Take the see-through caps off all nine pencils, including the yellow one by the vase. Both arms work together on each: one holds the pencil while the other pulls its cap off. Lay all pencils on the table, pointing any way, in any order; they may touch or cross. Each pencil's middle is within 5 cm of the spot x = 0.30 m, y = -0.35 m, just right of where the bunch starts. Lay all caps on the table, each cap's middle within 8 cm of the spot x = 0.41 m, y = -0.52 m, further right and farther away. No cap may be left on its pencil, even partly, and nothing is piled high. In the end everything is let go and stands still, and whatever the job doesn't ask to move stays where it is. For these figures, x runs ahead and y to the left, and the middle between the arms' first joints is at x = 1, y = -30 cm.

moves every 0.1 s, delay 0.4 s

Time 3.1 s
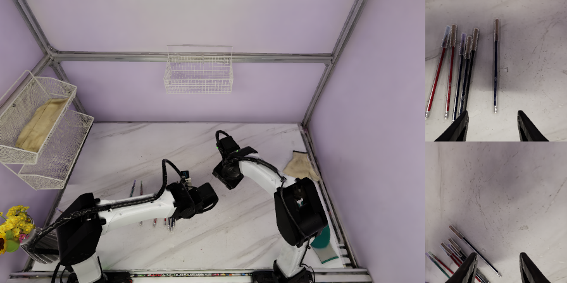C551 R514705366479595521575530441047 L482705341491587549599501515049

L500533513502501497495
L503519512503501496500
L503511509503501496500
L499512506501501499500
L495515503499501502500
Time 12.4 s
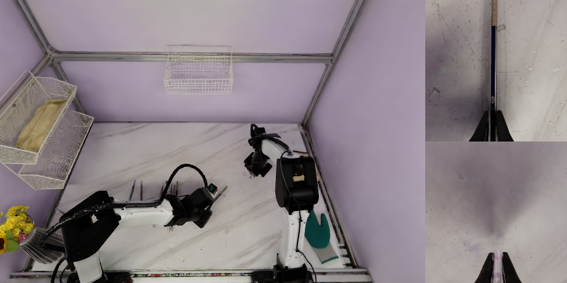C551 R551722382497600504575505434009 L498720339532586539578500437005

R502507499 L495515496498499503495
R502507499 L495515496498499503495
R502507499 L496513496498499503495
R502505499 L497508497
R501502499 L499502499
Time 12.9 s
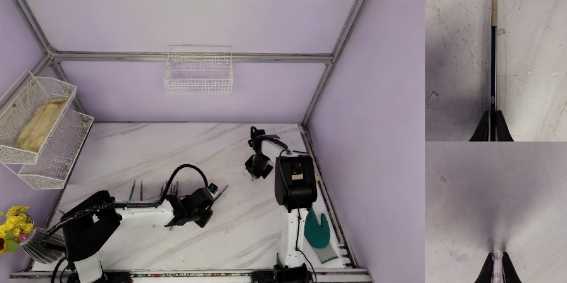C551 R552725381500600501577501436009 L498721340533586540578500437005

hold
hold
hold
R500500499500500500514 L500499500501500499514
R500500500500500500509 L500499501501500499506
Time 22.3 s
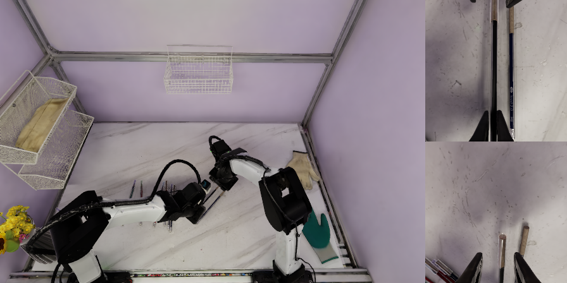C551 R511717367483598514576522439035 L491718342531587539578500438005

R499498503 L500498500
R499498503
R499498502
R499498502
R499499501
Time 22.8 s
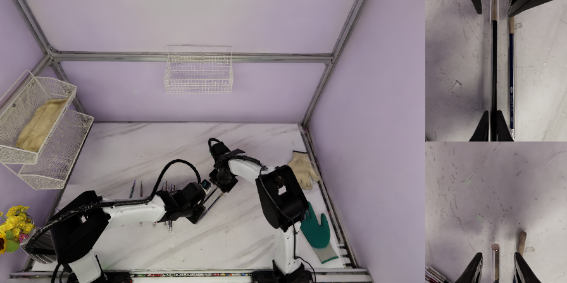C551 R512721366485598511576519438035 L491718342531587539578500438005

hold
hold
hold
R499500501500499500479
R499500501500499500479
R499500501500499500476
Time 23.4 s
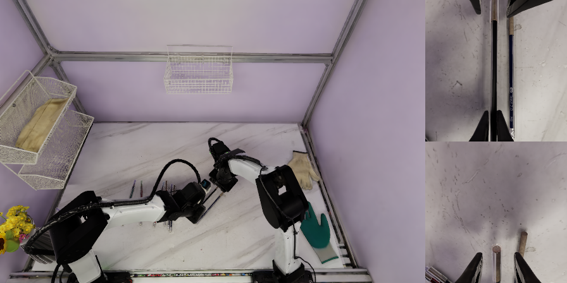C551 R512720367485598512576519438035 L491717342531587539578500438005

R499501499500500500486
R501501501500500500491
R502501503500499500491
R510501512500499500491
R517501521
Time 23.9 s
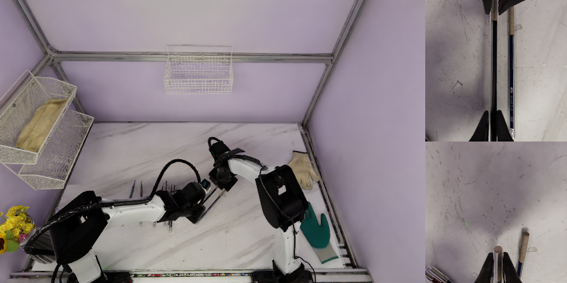C551 R511720367485598512576520438010 L491717342531587539578500438005

R527500533
R536500542
R541493529499499498491 L504503496
R543487511498498496491 L506505493
R547496481492496492491 L506512494500500500507
R552508462488496488491 L506518494
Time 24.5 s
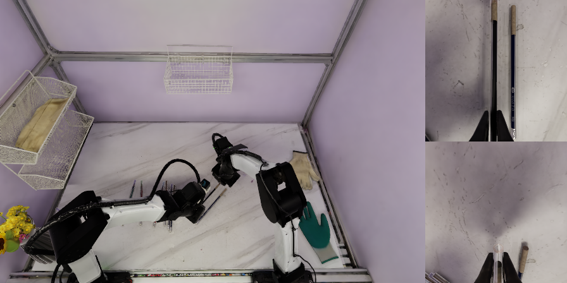C551 R516720374485598511576519438010 L491717342530587539579500438005

R545513461488496489491 L504521496
R537513466491497490491 L500526497
R522508481495497494491 L497525496499499503500
R512505488497497496491 L496521497499499503500
R506499495500497498514 L496517497499499503514
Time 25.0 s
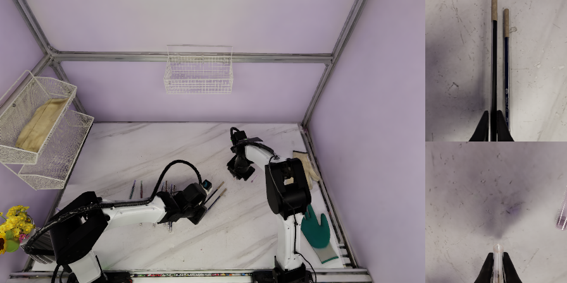C551 R533722377492600506576510435010 L493717341533586540578499437006

R505498495500498499508 L496515497500499503505
R504490497502498500514 L498507498501499501500
R503482499505499501506 L499499499502499499500
R498468499506499503513 L497489500502492498508
R493456499508499505509 L494480500502486496508
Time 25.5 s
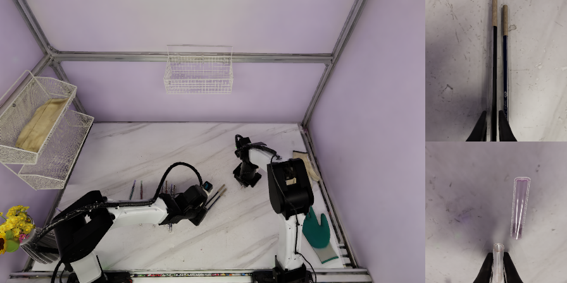C551 R540726371499600500577501436016 L494720341533586540578499437012

R472453498509499508513 L480480497501472497509
R451455497509499511509 L467485494500462498505
R431466497509499513509 L455496491498457500500
R422476496509499514505 L446505490497456501500
R435485498508502513500 L442513489497460503500
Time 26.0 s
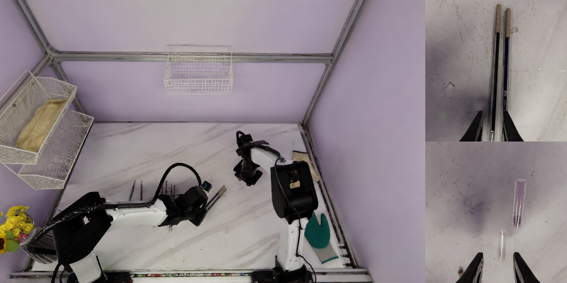C551 R539719373497600506577506437035 L493717341532584543582498443019

R448488502508503512500 L442515489498464503500
R466489505507504510500 L452515490499473503500
R477491506506503508500 L460515492500481503500
R487492505504503505500 L473511496501488503500
R492494502502501504500 L481507498501492502500
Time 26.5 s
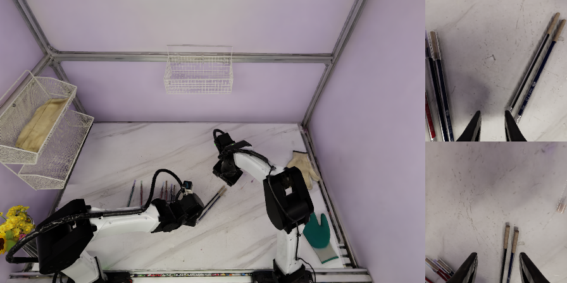C551 R514711370486598515579520442046 L480716337512585551599495485022

R494494501501500503500 L489502500502495501500
R496494501501500503500 L491501501502496501500
R496494501501500503500 L492500501502497502500
R496495500 L492500501502498502500
R496495500 L492499501502498502500
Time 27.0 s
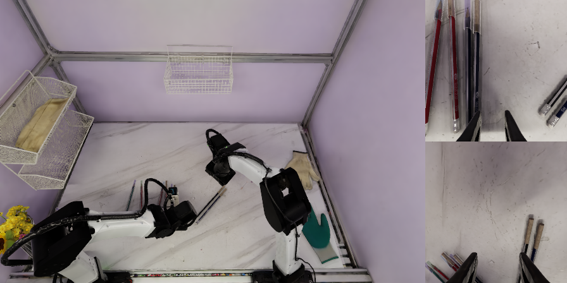C551 R508710372481596520576527440046 L471721334501586550600497503022

R497495500 L492500501502498502500
R498496500 L493500501
R499496500 L495500501
R500496500 L497500500
R500496500
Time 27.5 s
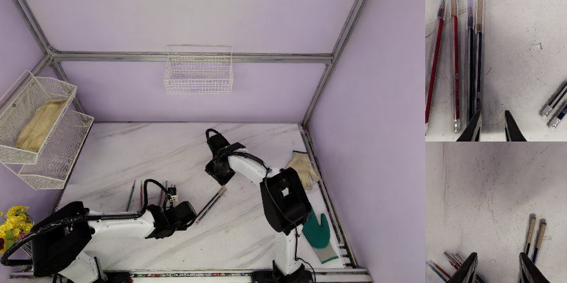C551 R507710372480596520575528440046 L470721334501586551600497505022

R500497500
hold
hold
hold
hold
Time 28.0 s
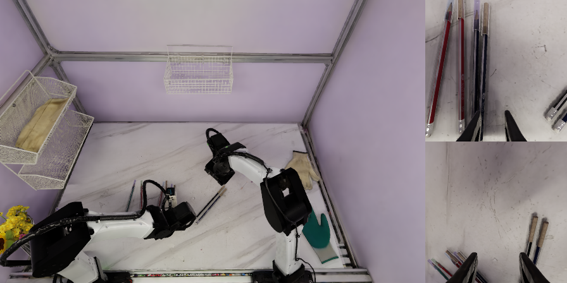C551 R507709372479596520575529440046 L469721334499585552600497506022

L498502499499500501500
L496503499499500502500
L496506499498500503500
L496510499497500504500
L496512498497500504500
L496515498497500505500
L497515498497500505500
L499514498497500505500
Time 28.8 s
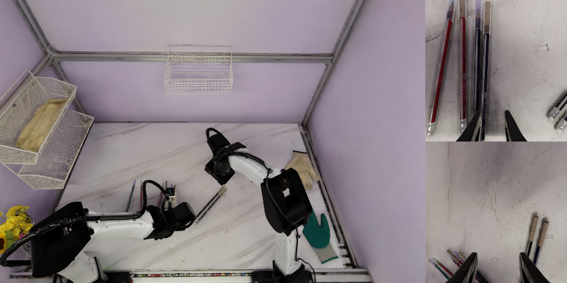C551 R507709372479595521575530440046 L468721334498585552600498506022

L505510499498500503500
L511507500498501502500
L513500501499500499500
L514490503501501496500
L507490502501501496500
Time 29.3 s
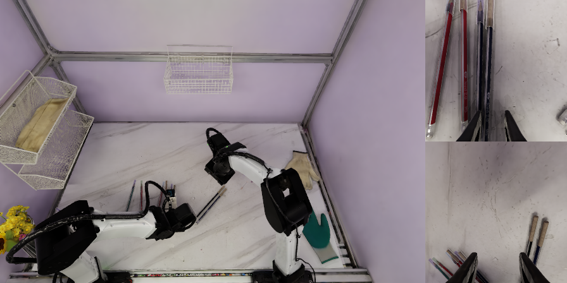C551 R507709372479595521575530440046 L467724333495586551600502507022

L500492501501501497500
L498497500500501499500
L497504498
L498509498497501503500
L498511498497501503500
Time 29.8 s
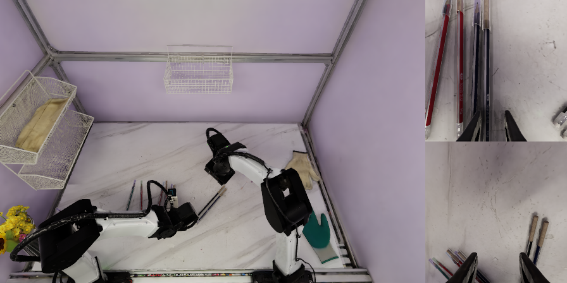C551 R507709372479595521575530440046 L469723334495586551600501507022

L498513498497501504500
L497516497496501505500
L497516497496501505500
L497514498496501504500
L498512498497501503489
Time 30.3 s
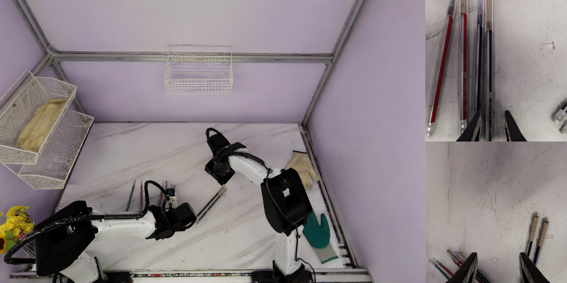C551 R507709372479595521575530440046 L468722333496586551600501507022

L498511498497501503489
L498511498497501503488
L498511498497501503493
L498511498497501504500
L497511497497501504500
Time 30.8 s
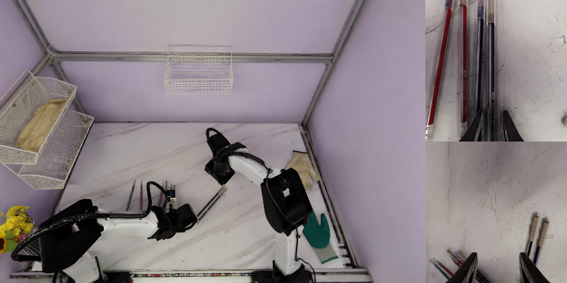C551 R507709372479595521575530440046 L467725333493587550600503507015

L497510497497502503500
L497510496496502503500
L498509496496502503490
L498508496496501502494
L503494499499501497495
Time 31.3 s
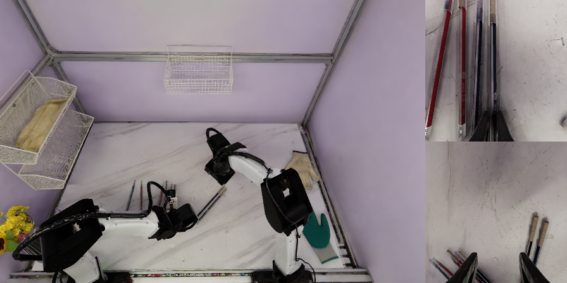C551 R507709372479595521575530440046 L467725334493586551600503507006

L508480502502501493495
L510475503502506493495
L511472504502511494495
L519475509501521496495
L526480512500528499495
L535485516500534499495
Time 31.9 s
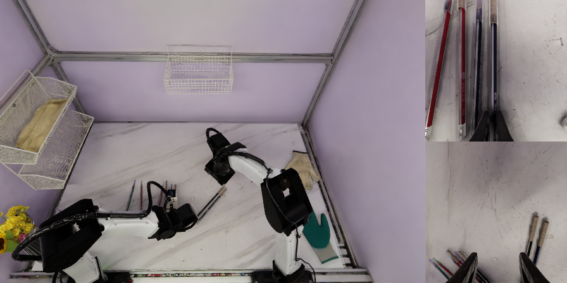C551 R507709372479595521575530440046 L468724334494586551600503507005

L544485520500537498495
L549488522501538497495
L549493521501539498495
L543495517501535497495
L538493515501530496495
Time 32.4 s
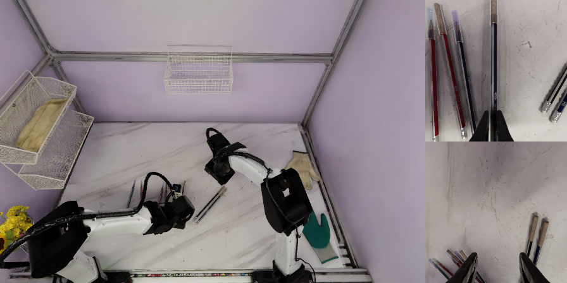C551 R507709372479595521575530440046 L472719337507587549598502483005

L531491511502523496495
L526489509503517495495
L521489507503511495495
L517490507502507495495
R501506499499500499500 L516489507502504494495
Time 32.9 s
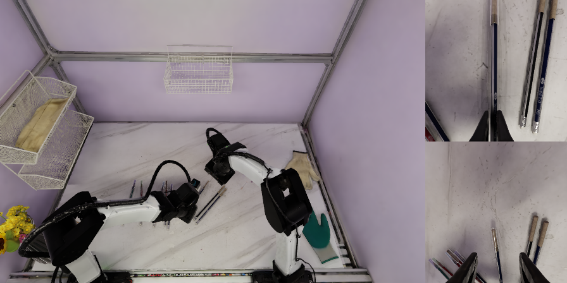C551 R507709372479595521575530440046 L482720343522589540585503448005

R501513498497500498500 L515489508502503494495
R502525496494500496500 L514489507502503494495
R503536494492500495500 L514489508503503494495
R503538494491500495488 L512490507503502495495
R503532494492500496488 L509493504502501497495
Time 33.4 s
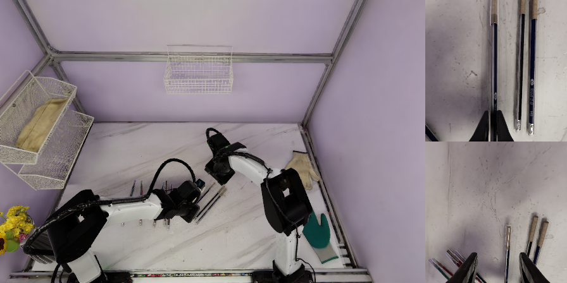C551 R507709372479596521575529440046 L485720343525589538580503440005

R502519497495500497493 L505497502
R501512498497500498500 L502499501
R501509499
R501509499 L499502499
R501509498
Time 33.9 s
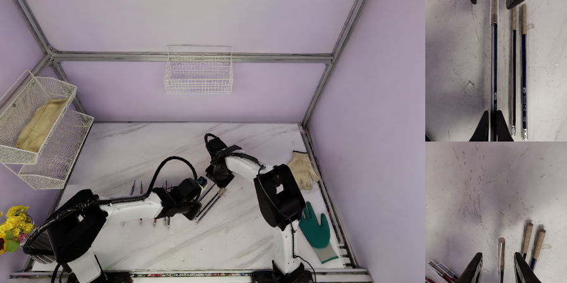C551 R508718370483598514576522439035 L488717345530587539578501438005

R500509499
R500508499
R500504500
hold
R499498502
R499498503
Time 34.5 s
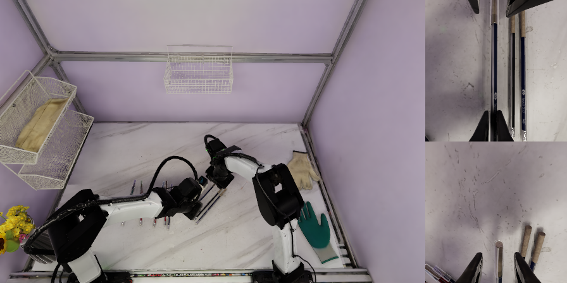C551 R508720370484598512576520438035 L488717345530587539578501438005

R499498502
R499498502
R499498502
R499498501
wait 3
R500500500500500500479
R501500500500500500479
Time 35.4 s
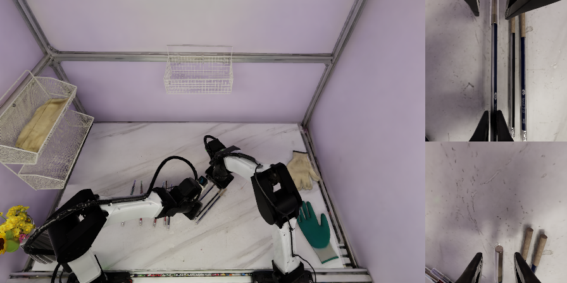C551 R508720370485598512576520438035 L488717345530587539578501438005

R500500500500500500476
R500500499500500500486
R502500501500500500491
R503500503500500500491
R511500512500500500491
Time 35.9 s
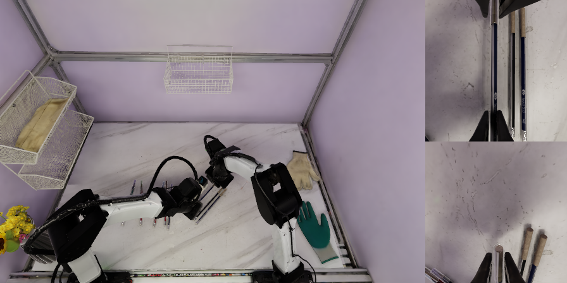C551 R508720370485598512576520438012 L488717345530587539578501438005

R518500522
R528500534
R537501543
R542499536498499499491 L502503496
R543498523497498497491 L505506493
R548499505493496495491 L505512493499500500507
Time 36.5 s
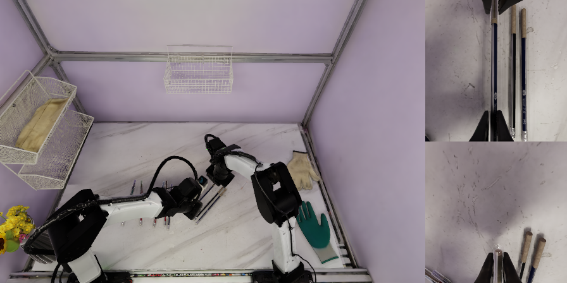C551 R510720373485598512576519438010 L488717345530587540579501438005

R555503494490496492491 L506517493
R561510490489496491491 L504516496
R566514489488497490491 L504512499
R554518489490496491491 L504506501502499497500
R539520490491496493491 L505502502502499497500
